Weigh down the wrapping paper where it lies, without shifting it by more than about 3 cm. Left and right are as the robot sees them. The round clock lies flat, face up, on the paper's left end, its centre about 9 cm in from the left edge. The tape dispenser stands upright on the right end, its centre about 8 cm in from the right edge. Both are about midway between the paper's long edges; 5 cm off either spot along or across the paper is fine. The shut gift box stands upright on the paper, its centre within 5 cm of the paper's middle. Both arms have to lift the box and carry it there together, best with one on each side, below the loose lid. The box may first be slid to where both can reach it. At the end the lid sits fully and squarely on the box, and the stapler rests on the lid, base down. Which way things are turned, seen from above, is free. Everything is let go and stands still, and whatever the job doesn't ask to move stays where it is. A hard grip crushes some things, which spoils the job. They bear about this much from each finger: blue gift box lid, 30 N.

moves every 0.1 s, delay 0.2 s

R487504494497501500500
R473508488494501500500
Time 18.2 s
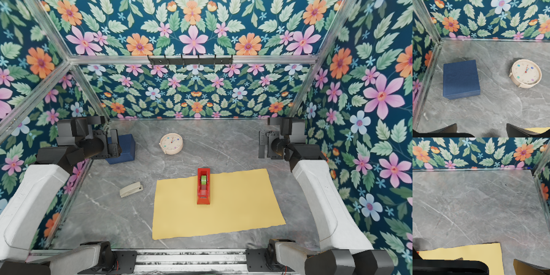C551 R562648350502570571600498499074 L406643349496567574600500505074

R462512482491502500500
R474512482491503500500
R479514480489506499500
R478516479488507499500
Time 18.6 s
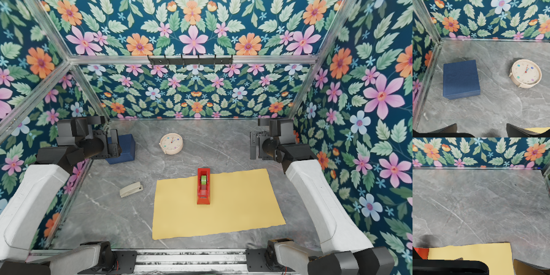C551 R550648348498572570600499505074 L406643349496567574600500505074

R471517478487506499500
R464521476486505499500
R467525476485506498500
R469525475484507497500
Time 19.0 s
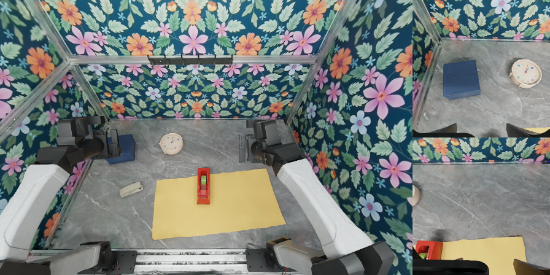C551 R540649345497574567600501504074 L406643349496567574600500505074

R470524475485507497500
R469523476486507496500
R470522475486506496500
R470522476486506496500
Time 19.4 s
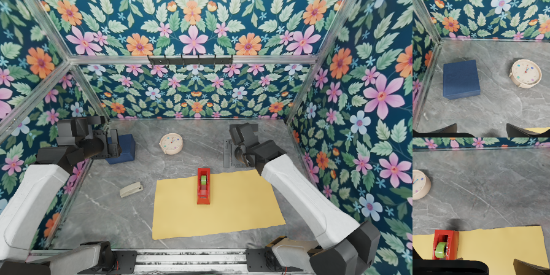C551 R526653339497580560600502503074 L406643349496567574600500505074

R470522476486506496500
R470521476487506495500
R470521476487506496500
R471521476487505496500
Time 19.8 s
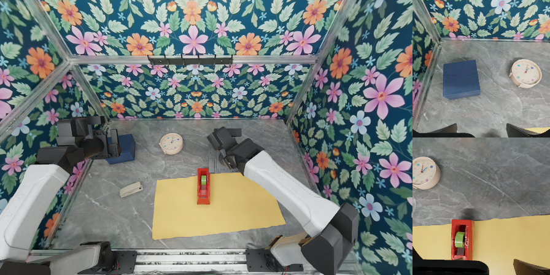C551 R512656334496585552600503502074 L406643349496567574600500505074

R476520478487505496500
R482518480489504496500
R488521484489504495500
R492524487489503495500
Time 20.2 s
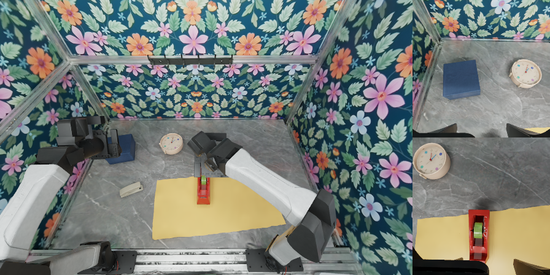C551 R500659329496589546600504500074 L406643349496567574600500505074

R494525490489503495500
R496525490490502496500
R496522489491501497500
R495519489491500497500
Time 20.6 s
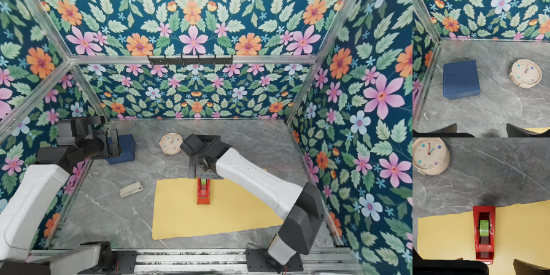C551 R498662329498590543600503498074 L406643349496567574600500505074

R495520490491500497500
R494521491491500497500
R494520491492500497500
R495516492493500498500
